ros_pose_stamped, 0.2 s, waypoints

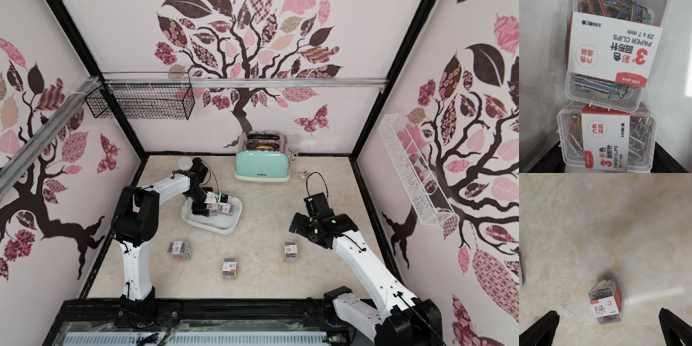R 236 -227 144, 39 12 -91, -33 -90 -26, 93. L 409 167 26, 11 -18 -98, -99 5 -12, 69. Camera -117 -63 890, 64 0 -77, 0 -100 0
right_pose: {position: {x: 0.2355, y: -0.2270, z: 0.1438}, orientation: {x: -0.959, y: 0.194, z: -0.182, w: 0.101}}
right_gripper: {position: 0.0926}
left_pose: {position: {x: 0.4092, y: 0.1666, z: 0.0257}, orientation: {x: 0.681, y: -0.724, z: 0.101, w: 0.022}}
left_gripper: {position: 0.0692}

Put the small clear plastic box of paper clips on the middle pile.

right_pose: {position: {x: 0.2354, y: -0.2270, z: 0.1433}, orientation: {x: -0.958, y: 0.195, z: -0.181, w: 0.105}}
right_gripper: {position: 0.0933}
left_pose: {position: {x: 0.3968, y: 0.1699, z: 0.0597}, orientation: {x: 0.678, y: -0.728, z: 0.099, w: 0.020}}
left_gripper: {position: 0.0506}
